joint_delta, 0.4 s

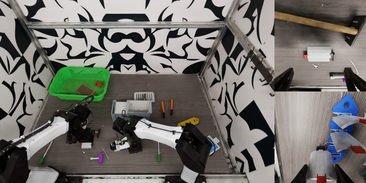R joints 58 99 70 -62 1 -45, 160 -52 68, -1 -2 -100, 98 21 -1, 44. L joints -22 80 49 -58 1 -23, 198 219 60, -1 -1 -100, 2 -100 1, 87. Camera -108 -57 884, 62 -1 -79, -1 -100 1

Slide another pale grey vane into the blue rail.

R511509492526502530456 L500500500500500500501
